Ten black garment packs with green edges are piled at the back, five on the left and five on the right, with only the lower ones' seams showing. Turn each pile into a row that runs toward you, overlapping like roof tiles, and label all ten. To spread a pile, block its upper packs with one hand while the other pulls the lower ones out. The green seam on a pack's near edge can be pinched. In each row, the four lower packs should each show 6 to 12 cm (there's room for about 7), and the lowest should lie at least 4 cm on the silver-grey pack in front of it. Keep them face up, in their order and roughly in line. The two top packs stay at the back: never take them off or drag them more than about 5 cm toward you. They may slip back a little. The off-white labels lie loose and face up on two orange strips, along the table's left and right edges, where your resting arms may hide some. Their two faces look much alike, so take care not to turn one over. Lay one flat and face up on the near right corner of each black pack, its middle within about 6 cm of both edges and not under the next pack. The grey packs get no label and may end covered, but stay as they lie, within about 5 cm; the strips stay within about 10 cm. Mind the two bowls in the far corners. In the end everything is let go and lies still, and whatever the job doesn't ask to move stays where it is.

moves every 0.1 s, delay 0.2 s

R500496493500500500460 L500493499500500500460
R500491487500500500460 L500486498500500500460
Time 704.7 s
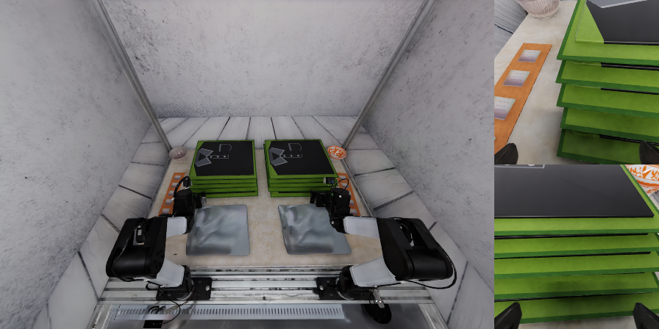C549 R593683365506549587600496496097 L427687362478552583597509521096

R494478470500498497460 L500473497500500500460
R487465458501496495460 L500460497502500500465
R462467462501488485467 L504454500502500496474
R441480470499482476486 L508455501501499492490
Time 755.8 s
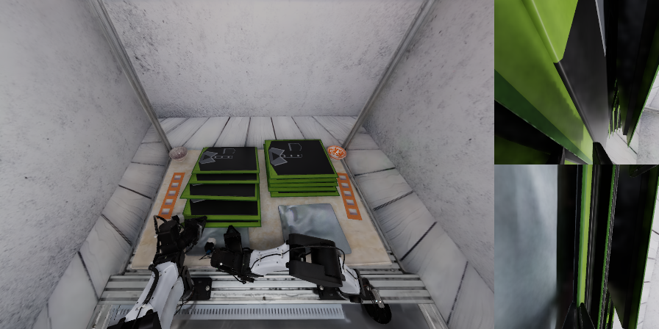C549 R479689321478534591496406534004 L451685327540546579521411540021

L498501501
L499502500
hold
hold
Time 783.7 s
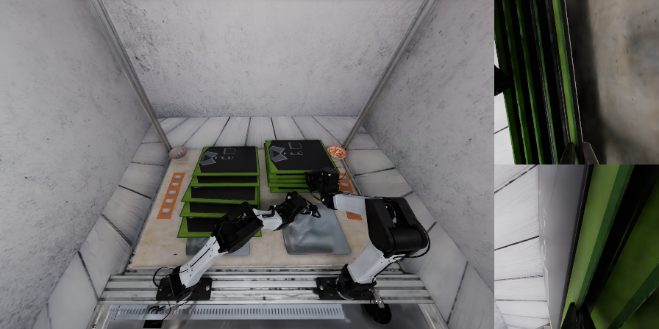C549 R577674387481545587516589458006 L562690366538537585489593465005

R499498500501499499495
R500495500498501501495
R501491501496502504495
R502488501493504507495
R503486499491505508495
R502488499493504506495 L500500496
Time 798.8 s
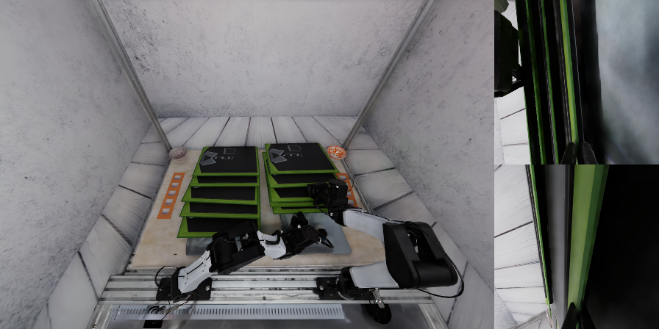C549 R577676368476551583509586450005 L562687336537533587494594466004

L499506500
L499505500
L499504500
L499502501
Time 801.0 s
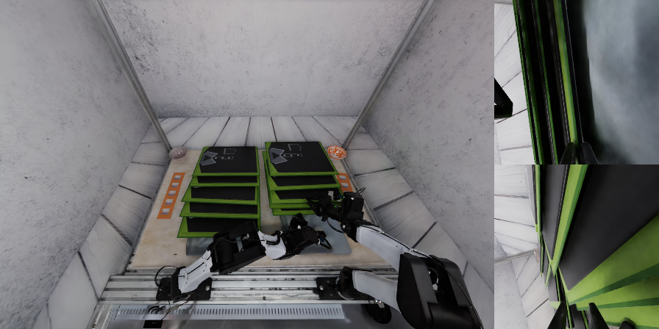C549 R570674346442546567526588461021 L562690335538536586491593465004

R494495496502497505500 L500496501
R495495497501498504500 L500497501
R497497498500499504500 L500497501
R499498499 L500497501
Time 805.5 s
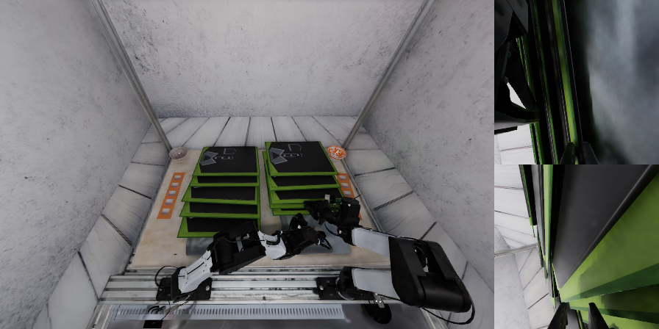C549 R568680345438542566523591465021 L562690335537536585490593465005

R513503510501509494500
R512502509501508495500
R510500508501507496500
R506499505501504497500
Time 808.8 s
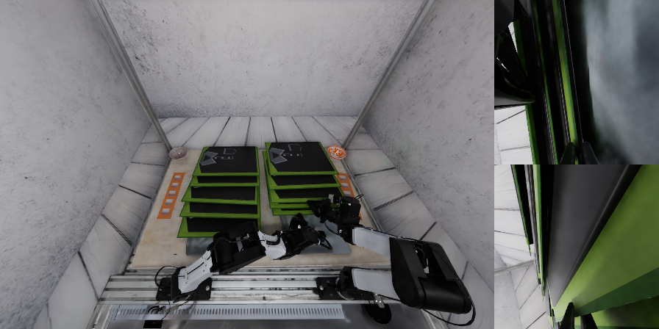C549 R573680348448546572523589460008 L562690335537536586490593465005

R501493500494501503493 L499499494
R501495500493500502494 L499499487
R500494500492500501494 L498499480
R500493501491500501494 L497500473
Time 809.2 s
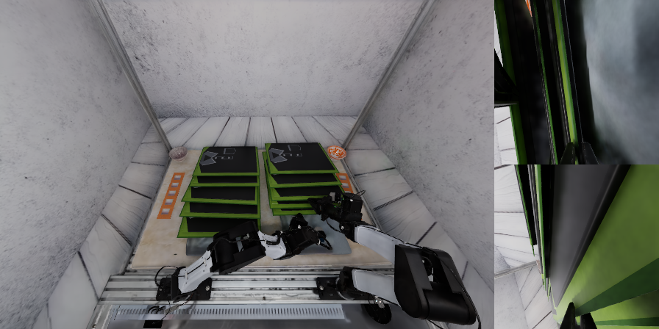C549 R573677349448547571521588457007 L562690335537536586490593465005

R500493501490500501494 L496501467
R501494501490500501494 L496505463
R501495500490500500494 L496507463498502501496
R501497499491501500494 L495509468497502501496
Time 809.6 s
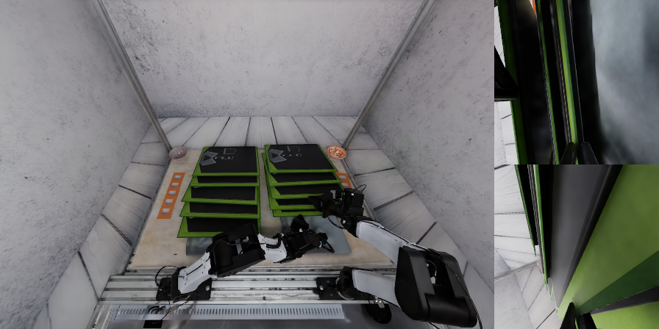C549 R573674350447550568520586452007 L562688331536534587492594467004

R500499498492501500494 L495510473497503502497
R500502497493501500494 L496510479497503502497
R500503497494501500494 L496511484497502502497
R500504497495501500494 L496512487497502502497
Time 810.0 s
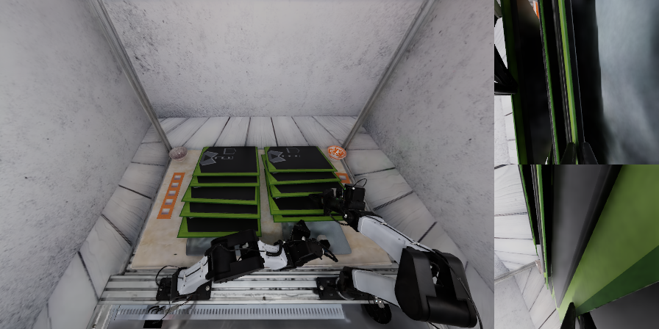C549 R573672351447553566520583448007 L562687325537533587493594468004

R500504497496501500494 L496511487497502502497
R500504497496501500494 L496511488497502503497
R500503497496501500494 L496511488497502503497
R500503498497500500494 L496511490497502503497
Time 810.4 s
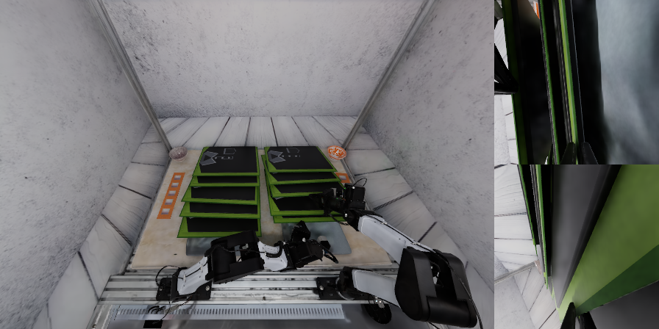C549 R573672351447554565520583447006 L561687324537532587493594468004

R500502499 L497512493497502503497
L497511496498502503497
R500502499 L497511498498502503497
L498510498498501503497
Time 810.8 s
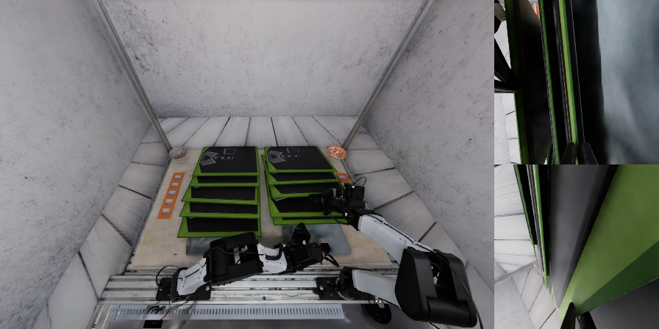C549 R573672350447556564520581445006 L561687322537533587493594467004

L499509499498501502497
L499508499498501502497
L499508499
L499507500
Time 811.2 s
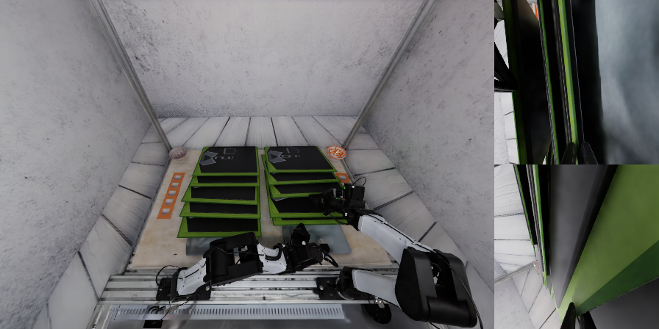C549 R573672350447556564520581445006 L561687322537533587493594467004

L499507500
L500506500
L500505500
L500505500
L500504500
L500504500
L500504500
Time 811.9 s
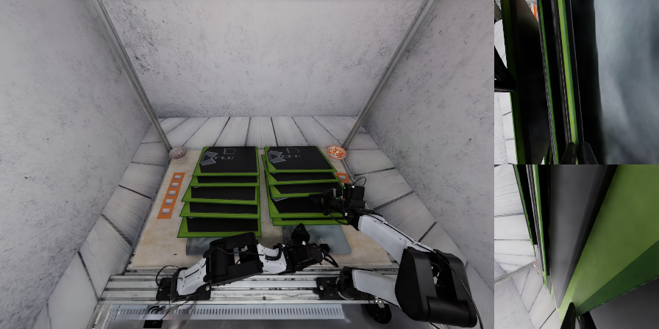C549 R573672350447556564520581445006 L560688321538534586493594466004

L500503500
L500503500
L500502500
L500502500
R500501500497499498516 L500502500
R500501500494498496516
R499496498488496491514
R498487498485494489500
R499480488485495490500
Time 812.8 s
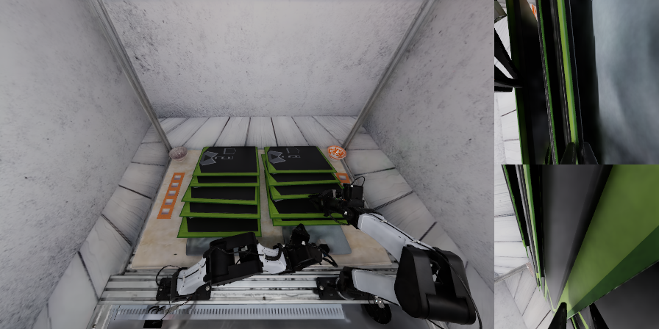C549 R574674350448561560524578442021 L560688321538535586493594466004

R501477479486497493500
R504490462499501500500
R505505448510503506500
R505518442518503510500
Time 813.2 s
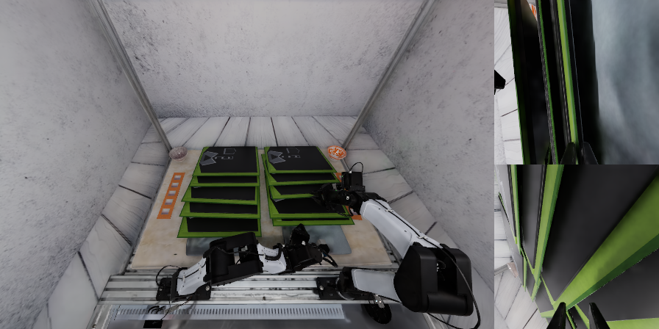C549 R574667348452572551536568437022 L560688321538535586493594465004

R504517453524503513500
R500505475524501511500
R497495487522499510500
R495486500516497507500
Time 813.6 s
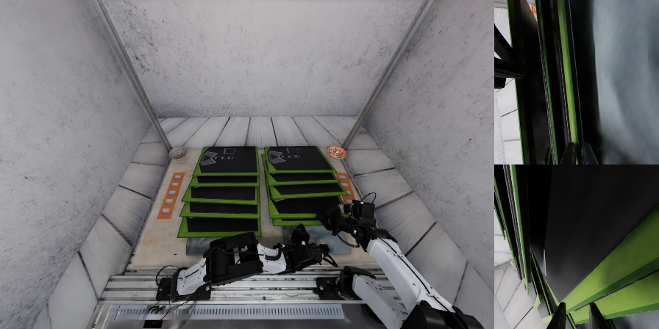C549 R577678328452563561528577443022 L560688321538535586492594465004

R495486503511497506500
R494487504507497505500
R495490502505498504500
R496492501503499504500
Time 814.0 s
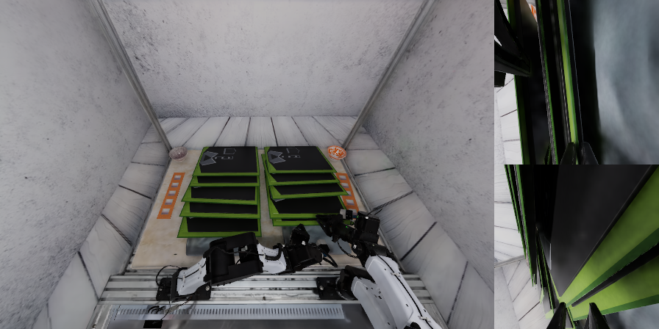C549 R577677327450552569526585455022 L560688321538535586492594465004

R496494501502499504500
R497494501502500504500
R498496501501500503500
R499498500
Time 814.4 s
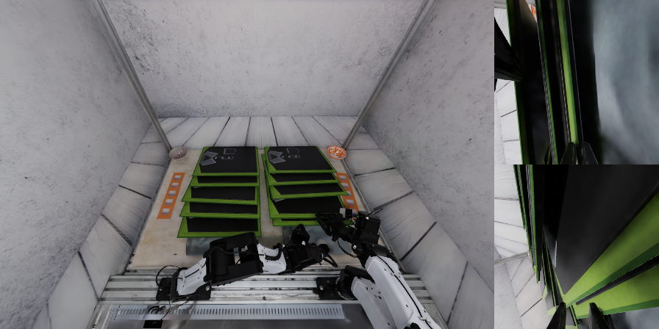C549 R576676327448550569526586457022 L560688321538535586492593465004

hold
hold
hold
hold
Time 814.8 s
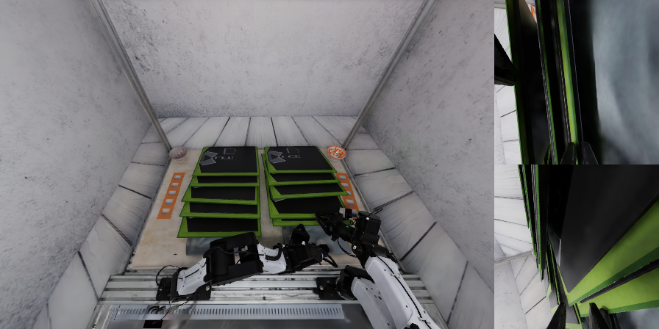C549 R575675327447548570524587458022 L560689321538535586492593465004

R500506500
R500512501498501500500
R500519501
R500521502
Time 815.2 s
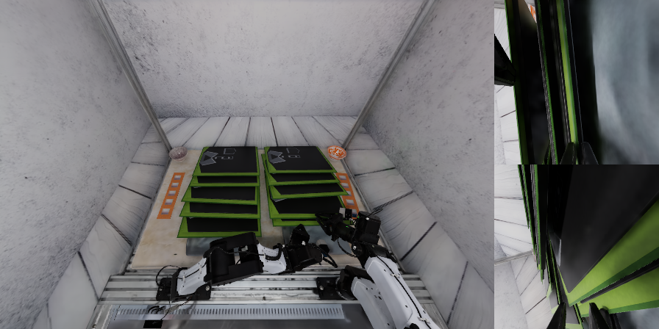C549 R575676327447548570523588458022 L560689321538535586492593465004

R501517502
R502511504
R503502506503501498500
R503501505502501498500
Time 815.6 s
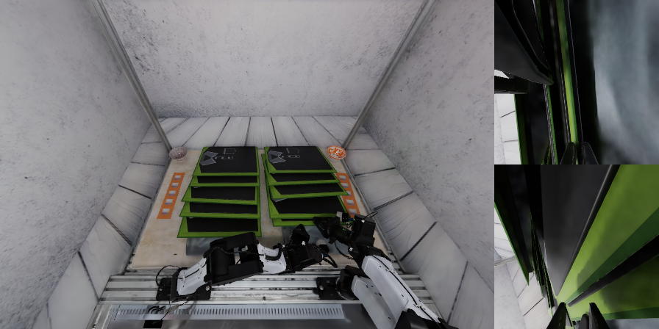C549 R575683326446549568521586454022 L560689321538535586492593465004

R502501503
R501502502
R501503501
R501503501
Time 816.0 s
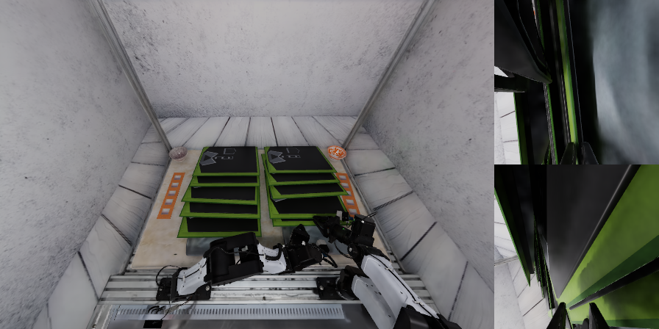C549 R575682327447548569522587456022 L560689321538535586492593465004

R501503500
R501503500
R500502500
hold
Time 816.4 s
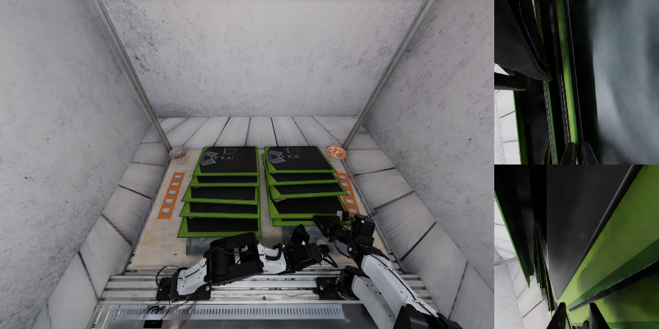C549 R576682327447549570522587456022 L560689321538535586492593465004

hold
hold
hold
R505501502501502498500
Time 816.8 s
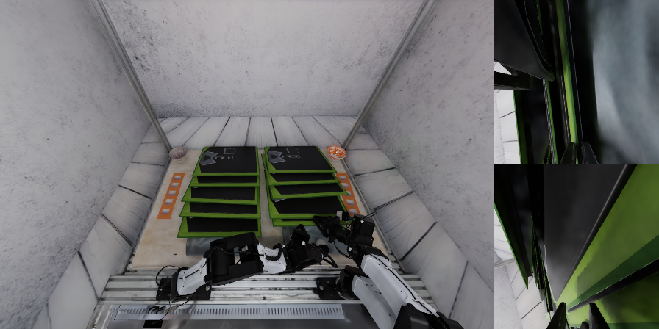C549 R576683327448549570523587455022 L560689321538535586491593465004

R510502505501505495500
R516504507501508492500
R520504509501510491500
R518503508501509492500
R514501507501507493500
R509501505501505495500
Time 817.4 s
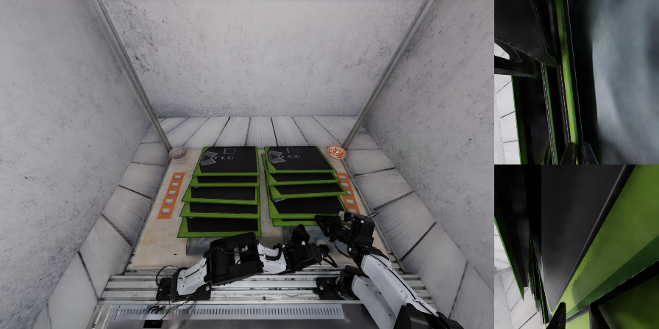C549 R579684329456552573525585454022 L560689321538535586491593465004

R507500503501503497500
R504500502
R503500501
R503500501
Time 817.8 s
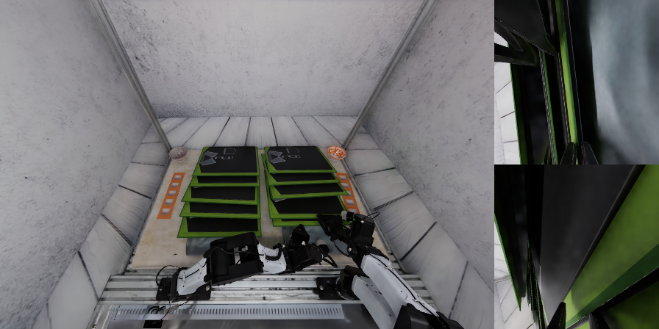C549 R582685330461554575526584453022 L560689321538535586491593465004

R502500500
hold
R501500500500500499478
R501500500500500500478
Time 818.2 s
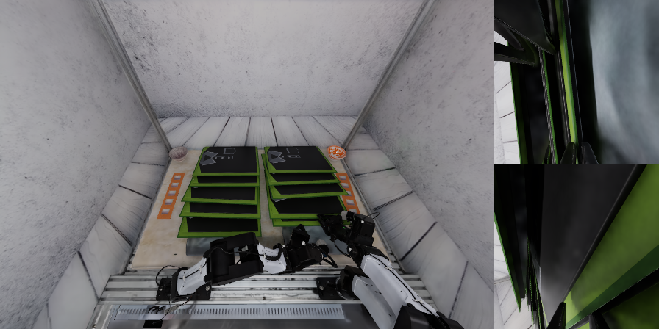C549 R582685330461554575526584453022 L560689321538535585491593465004

R500499500501500500491
R500499500501499498491
R500499500501499498491
R501495500499500500491
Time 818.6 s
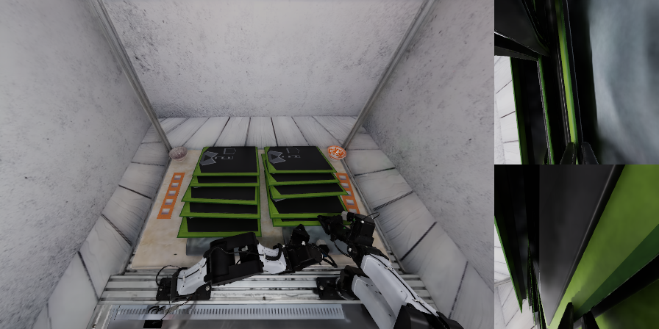C549 R582685330462554575525584452010 L560689321538535585491593465004

R501491500497502503491
R501487500495503505491
R502484499494504507491
R502489499494503505492 L500499497
R501494498494502504492 L500499494
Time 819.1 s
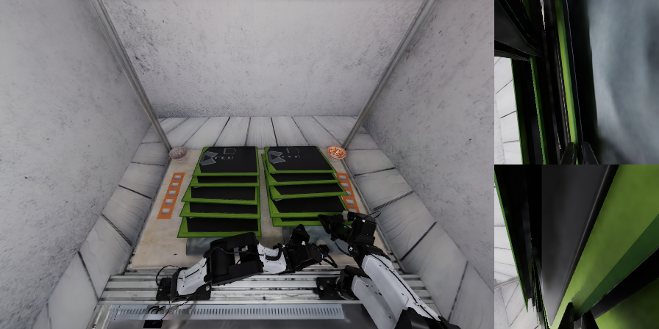C549 R582682330461554575522584451009 L560689321538535585491593465004

R500497498494501502493 L499498487
R500498499493501502493 L499497480
R500498499492501501493 L498496474
R500498500492501501493 L498496468499500499496
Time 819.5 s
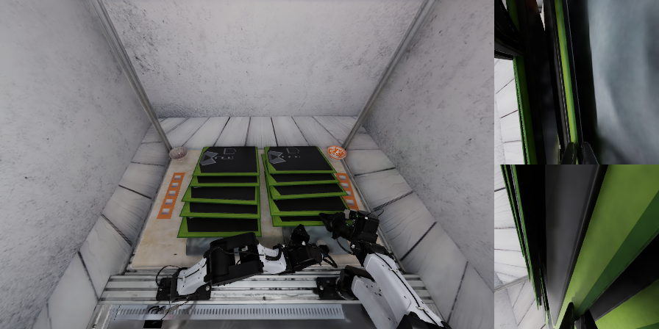C549 R582679331461554574519584449008 L560689321538535586491593465004

R501499500493501500493 L498494471
R501501500494501500493 L499491475498500497496
R501502499495501499494 L500491482499501497496
R501501499496501499494 L501491488499501497496
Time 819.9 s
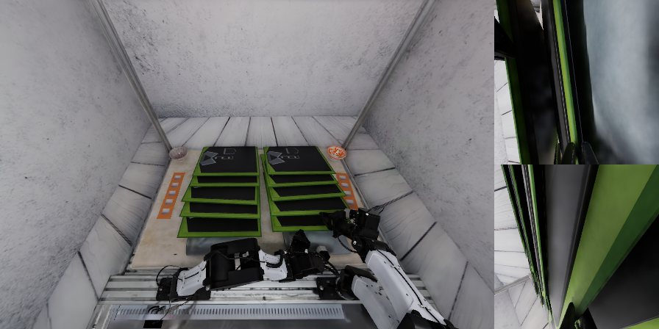C549 R582678331460556572517582446007 L559690315536536586490593466004

R501500500496501499494 L501491492499501497496
R501499500497501499494 L502491493499501497496
R501500500497501500494 L502491493499501497496
L502491493499501497496
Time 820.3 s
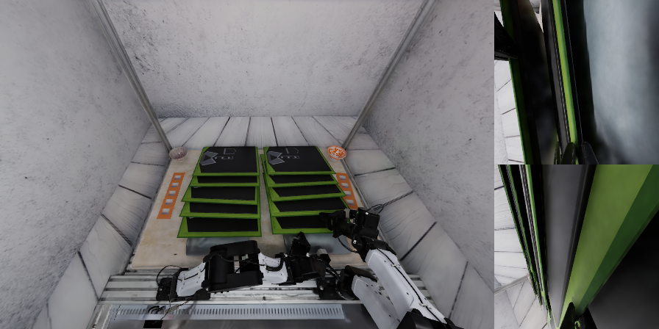C549 R582678331460558571518581444007 L559690313536536586490593465004

R501502499 L502491494499501497496
R501502500 L503493495499501497496
R501501500 L503495497
L503496499
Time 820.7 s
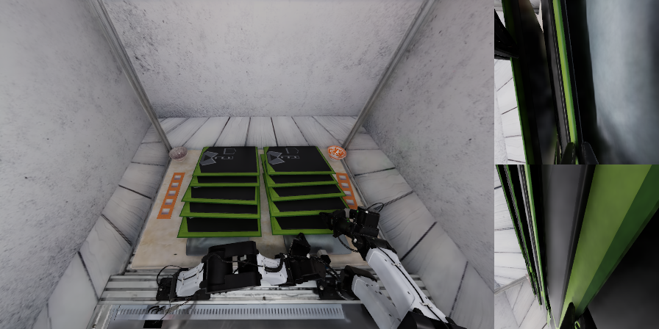C549 R582678331460559570518580443007 L559689312537537586490593465004

L503496499
L503496499
L503497499
L503497499
L503497500
L502497499
L502497499
L502497500
L503497500
L503497500
L503497500
L502498500
L502498500
L502498500
L502498500
R501500499497499498517 L502499500497500501519
R500500499494497496517 L502500500493501503519
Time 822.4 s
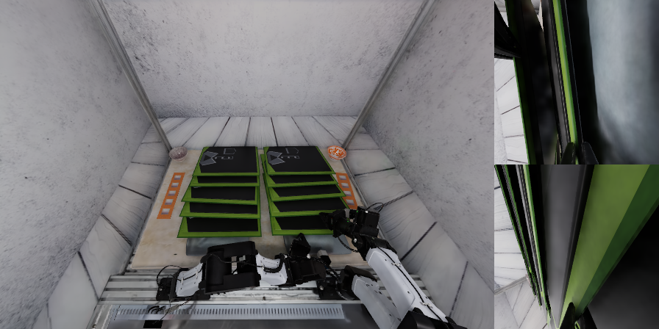C549 R582678331460559570517580442007 L558689311537537585490593464004

R498496495490495494514 L501500499484501509515
R494489493490492495500 L497498503477498512500
R492483485491492497500 L484496500477499511500
R492479479492493499500 L468498499479499510500
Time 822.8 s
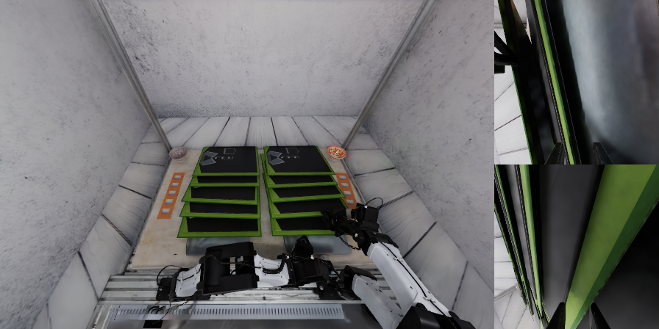C549 R585678331466569564523572434023 L563689306542550576478586455022

R493474481495493500500 L452494501487501509500
R493469486497493501500 L449487504492502506500
R501475496499490498500 L445474512497501504500
R508482504500487495500 L444462519499499502500
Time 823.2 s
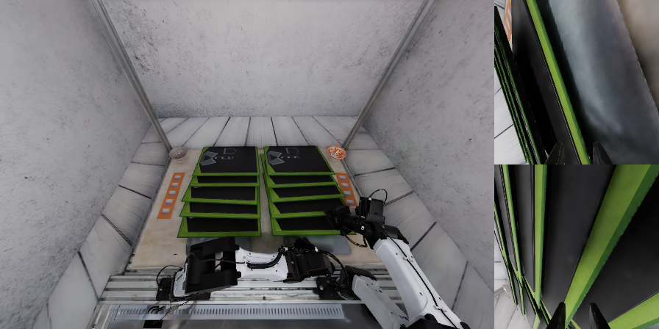C549 R586672328469575558527566430023 L557683302543564564469577444022

R515493509501485492500 L434462527500494500500
R516497512502483490500 L424468531499490499500
R517498514504482488500 L414486533496482497500
R518497517505481487500 L410498533493475495500
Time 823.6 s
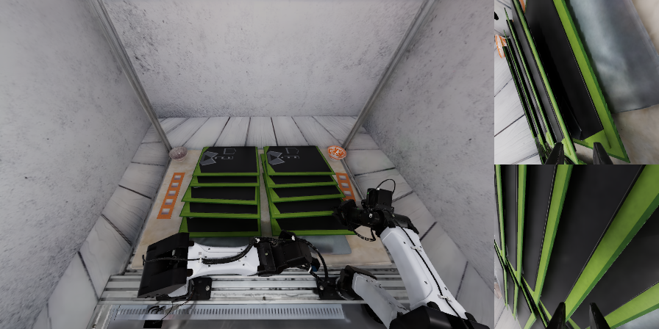C549 R591667329472580553538560430023 L540669304548565560468576444022

R519497518506481487500 L409508532490469491500
R520497518506481487500 L409512531488465488500
R520497519506481487500 L409512530487462485500
R520497520506482487500 L409512528486461484500
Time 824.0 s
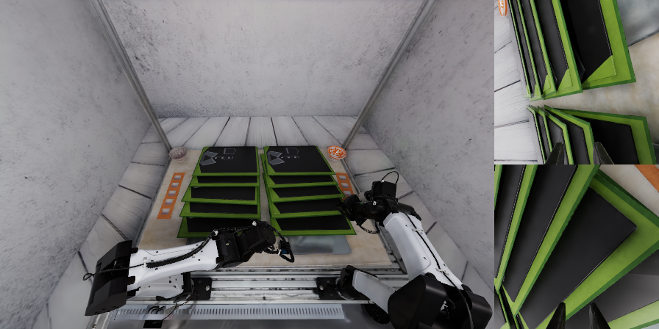C549 R600668334478584549556552436023 L514664313542564564484575436022

R521497520506482488500 L409512526486461483500
R521497521506482488500 L409513524485461483500
R522497522507482487500 L411515521484463483500
R521497523507482487500 L413516519483464483500
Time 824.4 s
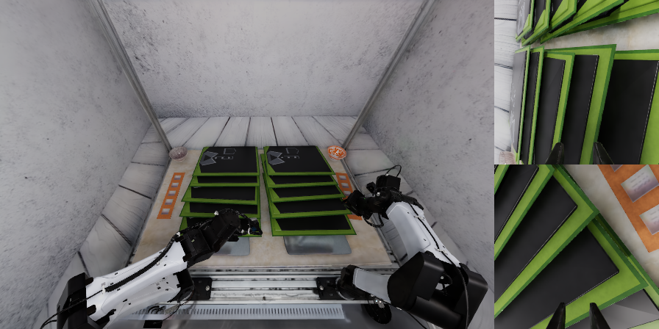C549 R610669339486588546573541446023 L482663323529564571526566429022

R522497524507482487500 L415518517483466483500
R524496526508483487500 L417518515483468481500
R524496527508483487500 L420516514483470480500
R524496527508483487500 L423511515485471480500
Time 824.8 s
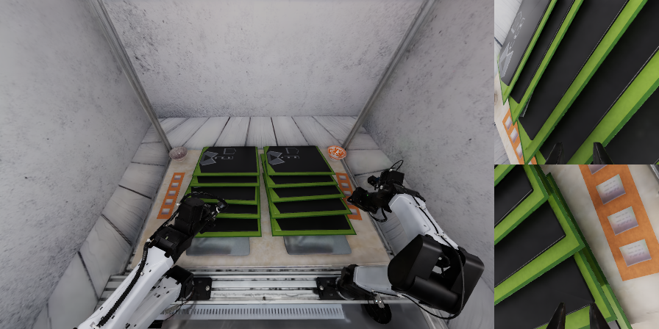C549 R619669344493589544586528457023 L453665330513569571563550440022

R524497528508483486500 L425507518487472479500
R525498528508482486500 L423503520489472479500
R524503527508483487500 L420503520489470479500
R524507527508483487500 L419501520490469480500
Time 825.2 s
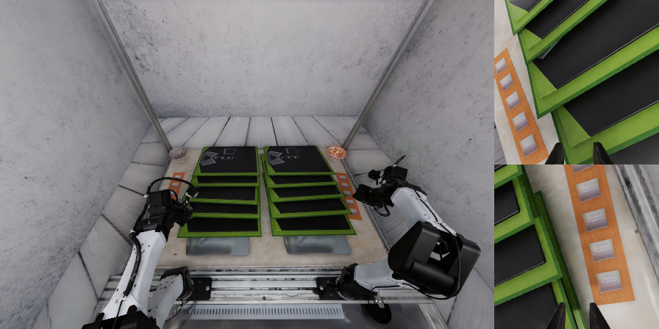C549 R628670349501589545594514469023 L427669336505578562587527459022

R519514524508485489500 L424510517490470481500
R515519523508487491500 L427519512489470481500
R509524519508490495500 L446536505490475484500
R503532514506492498500 L461546501491479487500
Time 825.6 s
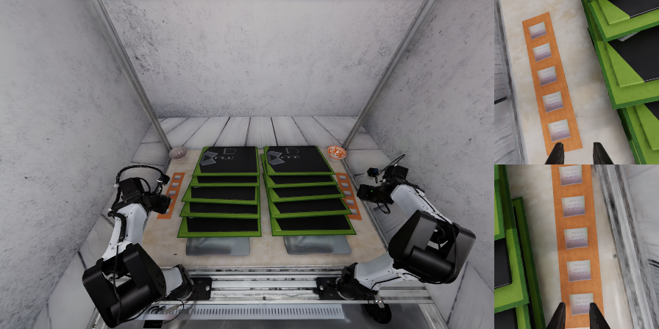C549 R636675354508588546598501481023 L403669344502582558598510481022

R498536510506494501500 L478552497494485491500
R496535510506495502500 L484554496496488494500
R496530509507496503500 L486550494497489495500
R496525510507496503500 L486541496498490497500
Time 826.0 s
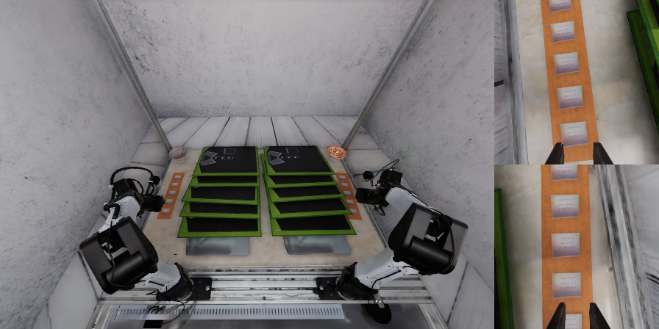C549 R637684355510588546599497484023 L397680346504585553599502490022

R495515509507496503500 L484526498499490498500
R494508509507496503500 L485517497499491498500
R493503508506496504500 L486513496498491498500
R492503506505497505500 L488514493496491497500
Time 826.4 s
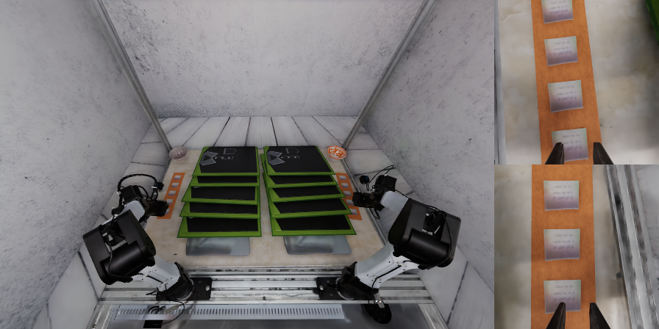C549 R638691356511587547599496485023 L396689346504584554600501491022

R491504504505497505500 L489515491495491496500
R491504504504497505500 L490516490495491496500
R491504504504497505500 L491513491495492496500
R492502504503497505500 L494508494497494498500
